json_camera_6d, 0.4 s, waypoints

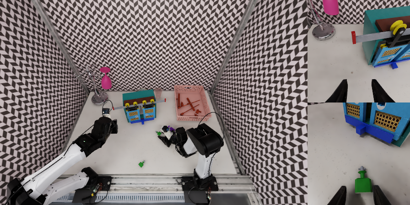R 51 229 920, -74 -13 65, 57 -64 51, 41. L -250 111 784, 1 -34 94, 100 -1 -1, 36. Camera 878, -1 -64 -77
{"right": {"position": [0.051, 0.229, 0.920], "rotation": [-0.353, -0.752, -0.556, 0.567, -0.645, 0.512], "gripper": 0.041}, "left": {"position": [-0.250, 0.111, 0.784], "rotation": [-0.010, -0.941, -0.339, 1.000, -0.006, -0.012], "gripper": 0.036}}

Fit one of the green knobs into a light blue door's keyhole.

{"right": {"position": [0.044, 0.225, 0.935], "rotation": [-0.345, -0.765, -0.544, 0.590, -0.627, 0.508], "gripper": 0.041}, "left": {"position": [-0.249, 0.110, 0.784], "rotation": [-0.012, -0.940, -0.342, 1.000, -0.008, -0.014], "gripper": 0.037}}
